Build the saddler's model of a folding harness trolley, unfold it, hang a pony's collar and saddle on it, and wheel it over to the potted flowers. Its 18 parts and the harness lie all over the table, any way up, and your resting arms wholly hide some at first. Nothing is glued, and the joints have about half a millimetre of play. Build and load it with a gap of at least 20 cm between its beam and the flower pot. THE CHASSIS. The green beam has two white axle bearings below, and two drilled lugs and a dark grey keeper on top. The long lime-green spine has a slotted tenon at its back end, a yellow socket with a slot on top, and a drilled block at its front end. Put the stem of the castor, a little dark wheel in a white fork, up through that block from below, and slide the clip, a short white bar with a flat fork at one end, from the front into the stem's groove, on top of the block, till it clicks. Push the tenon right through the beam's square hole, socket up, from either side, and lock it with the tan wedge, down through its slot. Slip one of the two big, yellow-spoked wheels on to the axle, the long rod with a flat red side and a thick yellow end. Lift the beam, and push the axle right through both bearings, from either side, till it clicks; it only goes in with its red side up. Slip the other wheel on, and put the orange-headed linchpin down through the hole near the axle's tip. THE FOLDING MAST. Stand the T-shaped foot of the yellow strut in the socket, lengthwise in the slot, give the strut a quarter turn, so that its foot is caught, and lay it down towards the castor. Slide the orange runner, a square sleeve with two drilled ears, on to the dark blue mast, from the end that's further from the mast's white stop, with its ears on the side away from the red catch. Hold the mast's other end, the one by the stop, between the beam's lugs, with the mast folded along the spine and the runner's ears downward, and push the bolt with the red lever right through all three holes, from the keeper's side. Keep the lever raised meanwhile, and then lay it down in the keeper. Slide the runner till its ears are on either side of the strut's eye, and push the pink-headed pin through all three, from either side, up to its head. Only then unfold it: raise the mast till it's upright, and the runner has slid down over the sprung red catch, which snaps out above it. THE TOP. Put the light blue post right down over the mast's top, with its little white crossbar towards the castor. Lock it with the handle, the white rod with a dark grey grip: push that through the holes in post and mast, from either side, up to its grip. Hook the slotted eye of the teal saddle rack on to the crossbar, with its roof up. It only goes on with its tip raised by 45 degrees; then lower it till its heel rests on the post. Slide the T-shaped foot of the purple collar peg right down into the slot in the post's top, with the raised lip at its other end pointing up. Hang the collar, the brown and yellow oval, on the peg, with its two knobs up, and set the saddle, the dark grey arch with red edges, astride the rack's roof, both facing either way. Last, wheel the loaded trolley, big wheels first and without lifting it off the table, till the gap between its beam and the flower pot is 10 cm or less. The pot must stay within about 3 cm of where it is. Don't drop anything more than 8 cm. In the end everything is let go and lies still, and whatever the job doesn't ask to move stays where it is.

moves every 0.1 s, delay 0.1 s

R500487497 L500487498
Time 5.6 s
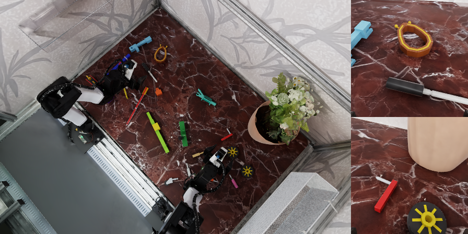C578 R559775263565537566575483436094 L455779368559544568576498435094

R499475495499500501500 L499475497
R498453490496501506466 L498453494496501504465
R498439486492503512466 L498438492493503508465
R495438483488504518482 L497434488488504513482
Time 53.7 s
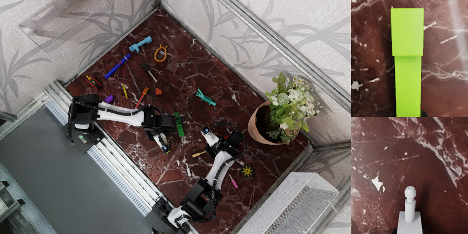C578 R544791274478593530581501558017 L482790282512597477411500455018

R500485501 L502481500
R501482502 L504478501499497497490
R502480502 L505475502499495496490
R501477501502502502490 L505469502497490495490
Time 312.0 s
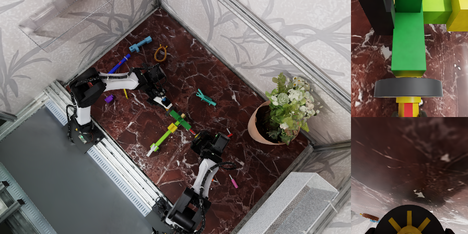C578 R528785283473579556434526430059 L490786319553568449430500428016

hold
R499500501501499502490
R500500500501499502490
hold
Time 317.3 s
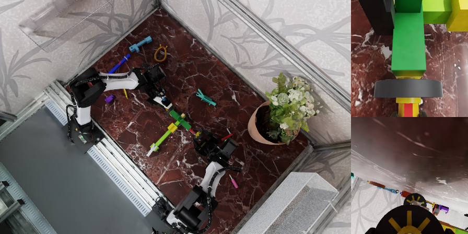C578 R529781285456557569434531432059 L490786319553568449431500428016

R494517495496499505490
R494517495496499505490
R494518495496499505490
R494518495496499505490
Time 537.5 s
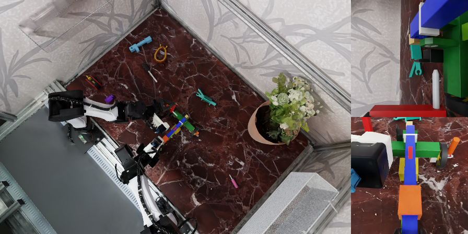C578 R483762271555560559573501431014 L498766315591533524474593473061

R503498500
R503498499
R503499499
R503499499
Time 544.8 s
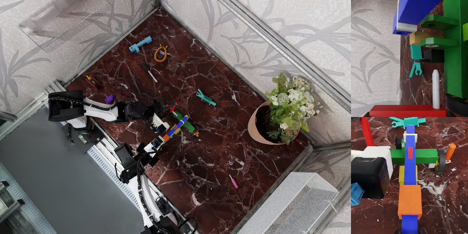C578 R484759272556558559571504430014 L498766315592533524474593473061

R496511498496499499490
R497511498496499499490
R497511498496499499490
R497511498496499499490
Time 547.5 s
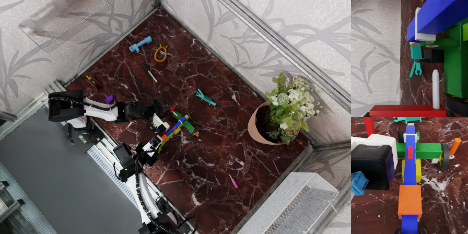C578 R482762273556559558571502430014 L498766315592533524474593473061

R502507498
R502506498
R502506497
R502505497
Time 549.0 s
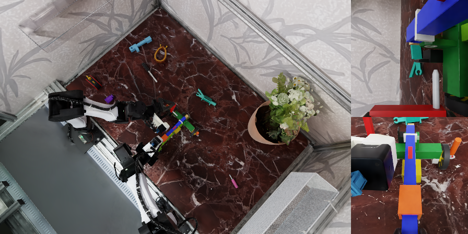C578 R483763273556558559571503430014 L498766315592533524474593473061

R500502498
hold
hold
hold
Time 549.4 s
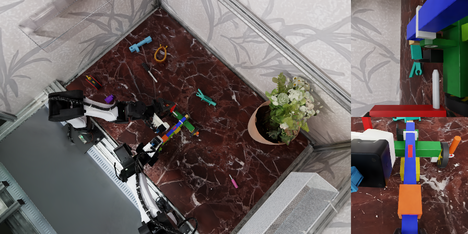C578 R483764272556559558571501430013 L498766315592533524474593473061

hold
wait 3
R499497502
R500490506505501499490
R501489507506502498490
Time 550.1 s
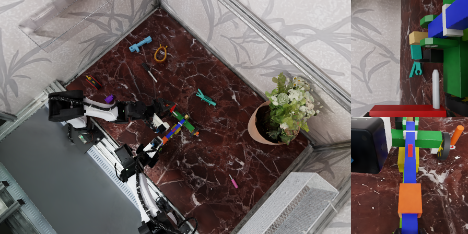C578 R482766270554563556573499431013 L498766315592533524474593473061

R501489507506502498490
R502492505504502499490
R503495503502501499490
R502499501500500500490
R501501500
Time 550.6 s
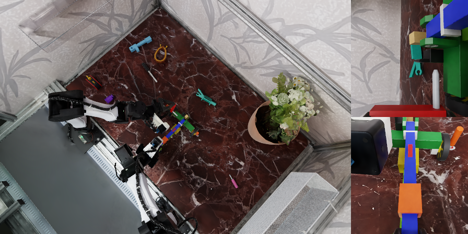C578 R482766271554563556572499431013 L498766315592532524474593473061

R502501501
R502500501
R503500502
R503500503
R503500503
R503500503
R502500502
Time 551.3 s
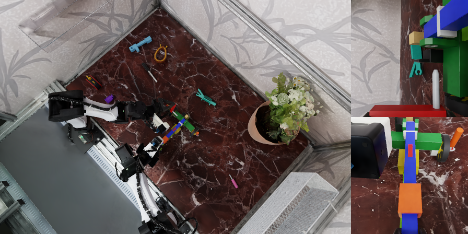C578 R483766271554562556572499431013 L498766315592533524474593473061

R502500502
hold
hold
hold
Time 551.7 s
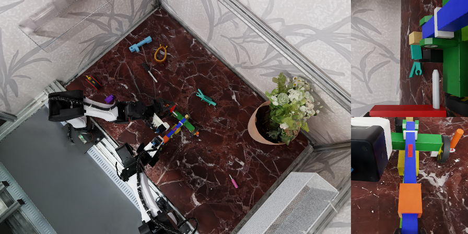C578 R483766272555562556572499431013 L498766315592533524474593473061

hold
hold
hold
hold
R499501499
R498502499
R498501499
R499501500
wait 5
L504500498
L508500497501501500490
L510500497
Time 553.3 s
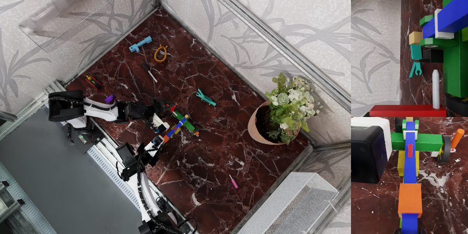C578 R484766272554563556572499431014 L498766315591533524474593473061

L509499497
L508499497502501500490
L508499497
L506500497
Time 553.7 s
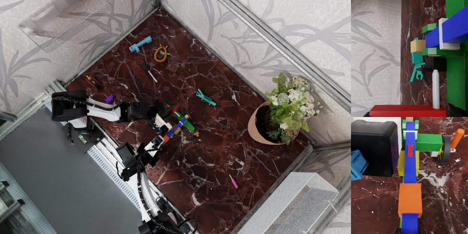C578 R484766272554563556572499431014 L501766314592532523474593473061

L505500497
L504500497
L504500498
L503500498
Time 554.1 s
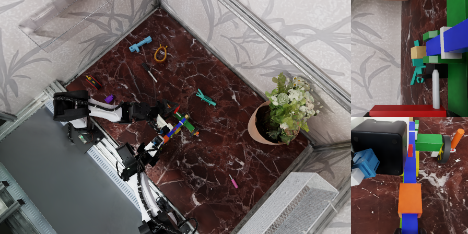C578 R484766272554563556572499431014 L503766313592532523474593473061

hold
hold
hold
hold
hold
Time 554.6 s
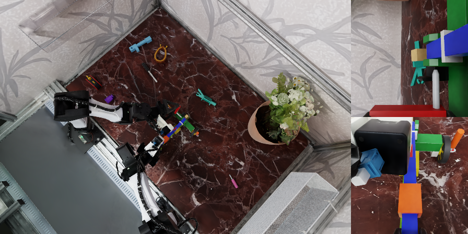C578 R484766272554563556572499431014 L503766313592532523474593474061

L501500499500500500490
L501500498
L502500497
L502500497
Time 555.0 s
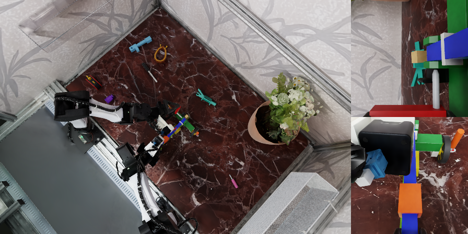C578 R484766272554563556572499431014 L503766312592532523474593474061

L502501498
L501501499
L501501498
L501500498
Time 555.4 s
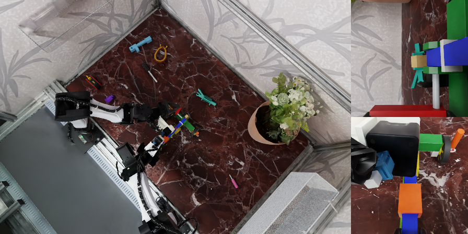C578 R484766272554563556572499431014 L504766311592532523474593474061

L502500498500500501490
L501500498
L501501498
hold
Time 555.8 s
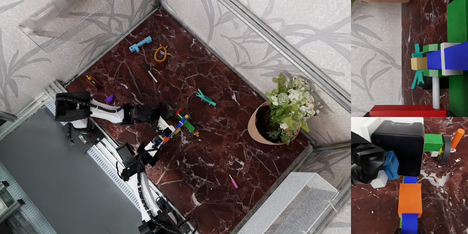C578 R484766272554563556572499431014 L505766311592532524474593475061

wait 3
L500500500
hold
L500501500
L501501499
L502501498
L503501497
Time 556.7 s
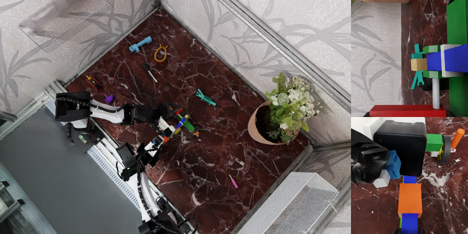C578 R484766272554563556572499431014 L505766311592533524473593475061

L504501496
L502500497
L502500499
hold
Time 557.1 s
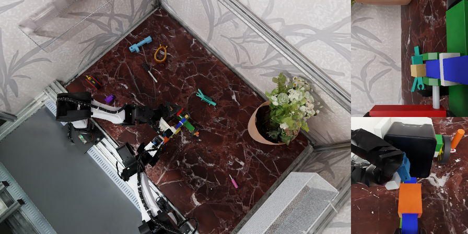C578 R484766272554562556572499431014 L506766310592533523473593475061

hold
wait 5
L501501499
L502500497
L503500496
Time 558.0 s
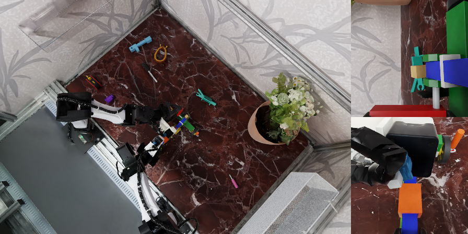C578 R484766272554562556572499431014 L506766310592533523473593475061

L503500496
L503500496
L503500496
L503500496
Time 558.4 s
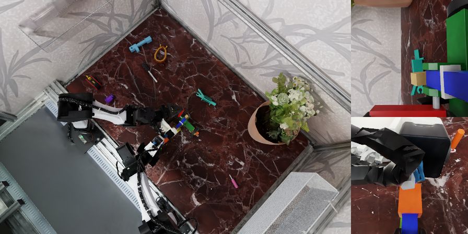C578 R484766272554562556572499431014 L507766308592533523473593475061

L504500496
L504500496
L504499495
L503499495
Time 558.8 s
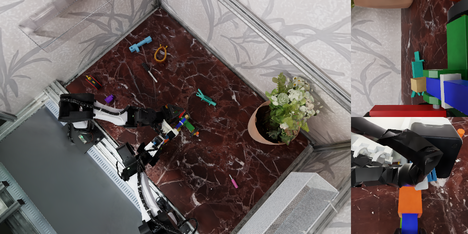C578 R484766272554562556572499431014 L509766307592533523473593475061

L503499495499500500490
L502499497
L501499497
hold
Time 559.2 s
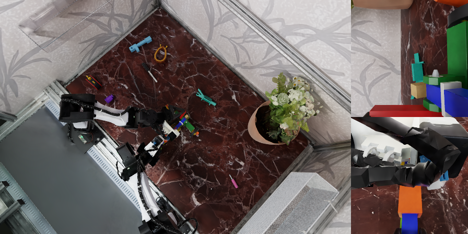C578 R484766272554562556572499431014 L509766306591533524473593474061

hold
hold
hold
hold
hold
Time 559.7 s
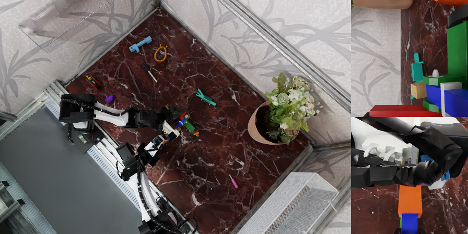C578 R484766272554562556572499431014 L509766306591533524473593474061

L500500499
L500500500
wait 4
L501500501497500503490
L502501502494500506490
L503502503489500511490
L502503503486501515490
R498500499 L501504502483502517490
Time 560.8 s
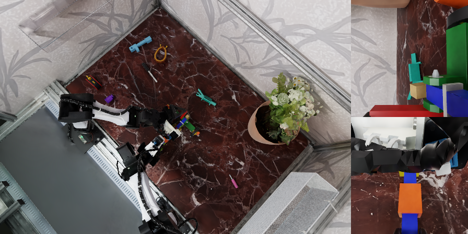C578 R484766272555562556572499430014 L511766306589539523469590469061

R497500499 L500504502482501518490
R497500499 L498505503481501518490
R497500500 L498505503481500518490
R497500500 L498505503481500518490
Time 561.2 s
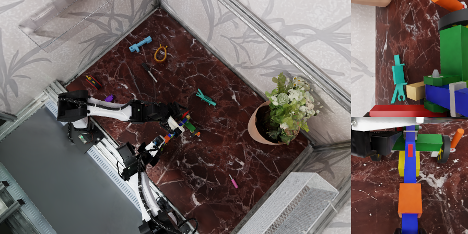C578 R484766272555562556572499430014 L512767307581557514454577455061

R498500500 L499505503482500518490
R498500500 L499505503482500518490
R498500500 L498505503482500517490
L498505503482500517490
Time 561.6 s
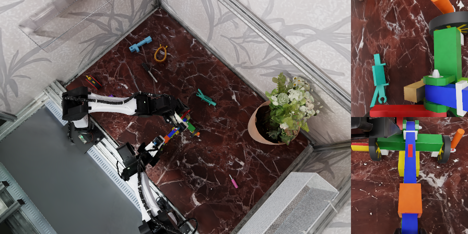C578 R484766272555562556572499430014 L512768308569573502441557443061

L498505503482500517490
L498505503482500517490
L497505502482500517490
L497505502483500517490
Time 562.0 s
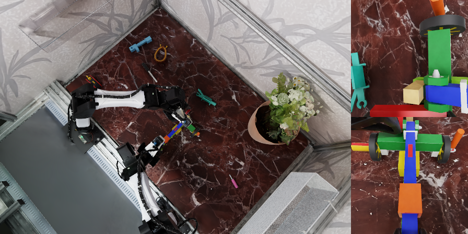C578 R484766272555562556572499430014 L513769308555583488433535435061

L497505502483500516490
L496504502485500514490
L496504502487500512490
L496502502491500508490
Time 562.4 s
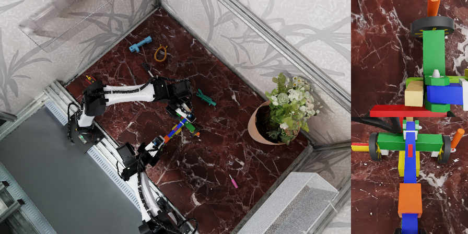C578 R484766272555562556572499430014 L513771308540588475429513430061

L497501502495500504490
L497501502497500502490
L498500502
L498500502
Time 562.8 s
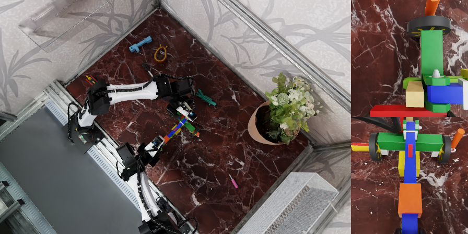C578 R484766272555562556572499430014 L513771308537588471429506430061

L498500502
L498500502
L499500502
hold
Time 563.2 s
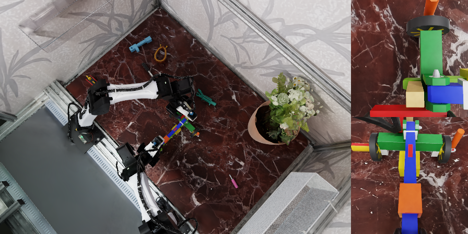C578 R484766272555562556572499431014 L512771308536588470429505429061

hold
hold
hold
L499500501501500500514
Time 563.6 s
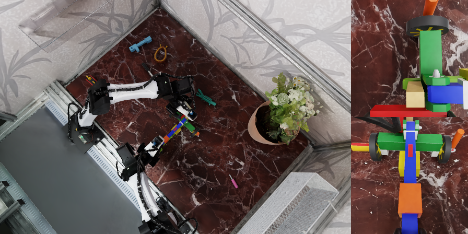C578 R484766272555562556572498431014 L512771309536588469429504429061

L499500501501500500510
L499500501501500500508
hold
hold
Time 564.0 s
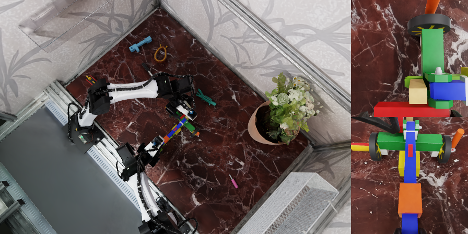C578 R484766272555562556572498431014 L512771309536588469429504429071

L499500498
L499500498
L499501498
L497497500
L495492503
L494488504
L492484504
L491480505
L491478506
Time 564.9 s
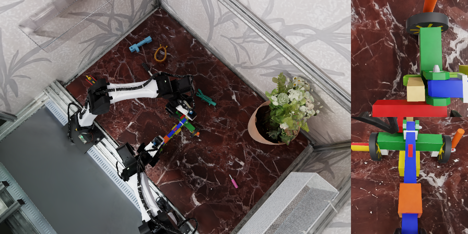C578 R484766272555562556572498431014 L512771310535588469429504430071

L492479505
L494482503
L495486502
L496489501
